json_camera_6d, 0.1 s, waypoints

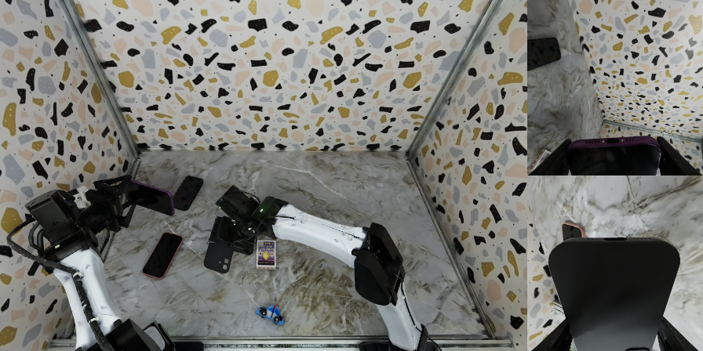R -112 192 830, -52 46 72, 84 42 34, 74. L -338 41 735, 34 -51 79, 6 -82 -56, 72. Camera 889, 1 -65 -76
{"right": {"position": [-0.112, 0.192, 0.830], "rotation": [0.147, -0.781, 0.607, 0.843, 0.419, 0.336], "gripper": 0.074}, "left": {"position": [-0.338, 0.041, 0.735], "rotation": [-0.939, -0.240, 0.247, 0.063, -0.825, -0.562], "gripper": 0.072}}

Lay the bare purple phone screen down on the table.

{"right": {"position": [-0.092, 0.233, 0.845], "rotation": [-0.010, -0.779, 0.627, 0.974, 0.134, 0.182], "gripper": 0.064}, "left": {"position": [-0.341, 0.040, 0.736], "rotation": [-0.944, -0.231, 0.234, 0.062, -0.825, -0.562], "gripper": 0.062}}
